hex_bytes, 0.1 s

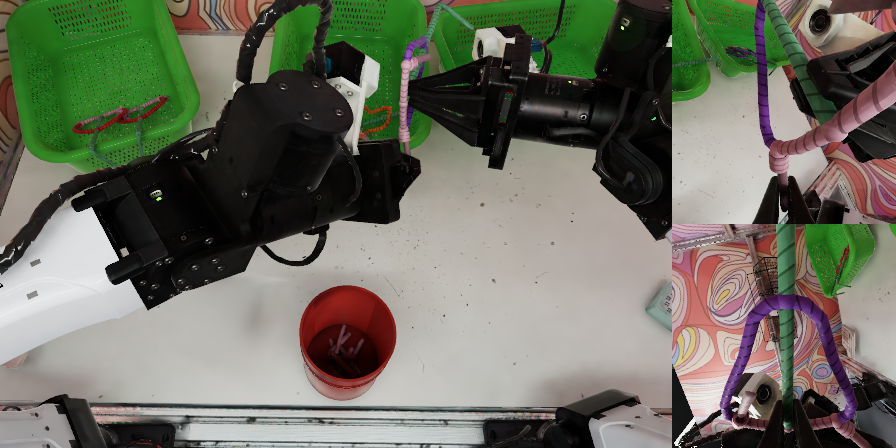R 87 336 308, -95 16 28, 10 97 -22, 7. L 81 390 261, 74 44 50, 65 -65 -40, 5. Camera 690, 3 89 45, 100 -3 0

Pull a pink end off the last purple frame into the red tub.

800800800800800800F517B97FD7F3800800800FD7
